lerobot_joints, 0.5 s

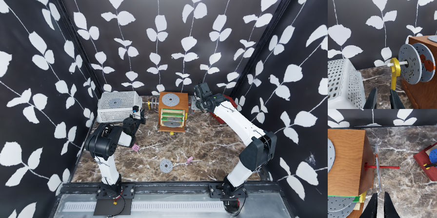R joints 25 97 95 -49 18 22, 421 -160 250, 65 -2 -76, -5 -100 -1, 12. L joints -13 107 35 74 4 1, 451 189 159, 96 -29 0, -29 -96 1, 19. Camera -122 56 856, 64 -1 -77, -1 -100 1
{"right_j1.pos": 25.2, "right_j2.pos": 97.1, "right_j3.pos": 94.9, "right_j4.pos": -49.5, "right_j5.pos": 17.9, "right_j6.pos": 21.6, "right_grip.pos": 13, "left_j1.pos": -13.2, "left_j2.pos": 106.5, "left_j3.pos": 34.5, "left_j4.pos": 73.5, "left_j5.pos": 3.8, "left_j6.pos": 0.8, "left_grip.pos": 20}

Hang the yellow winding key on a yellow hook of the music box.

{"right_j1.pos": 25.2, "right_j2.pos": 97.1, "right_j3.pos": 94.9, "right_j4.pos": -49.5, "right_j5.pos": 17.9, "right_j6.pos": 21.6, "right_grip.pos": 12, "left_j1.pos": -17.6, "left_j2.pos": 107.5, "left_j3.pos": 41.4, "left_j4.pos": 65.1, "left_j5.pos": -0.1, "left_j6.pos": 1.2, "left_grip.pos": 21}
